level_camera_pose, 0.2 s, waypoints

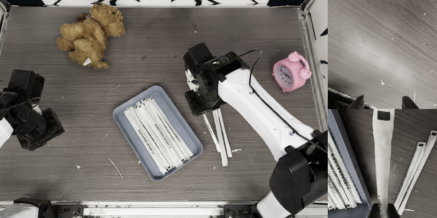R 111 727 250, -2 100 1, 93 2 36, 8. L -311 721 164, 0 100 -2, 84 1 55, 40. Camera 843, 0 95 32, 100 0 0
R528682313498600501593502536008 L422680291500600498584501555040

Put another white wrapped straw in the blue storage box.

R514686310500600498591501542006 L422680291499600498584502555040
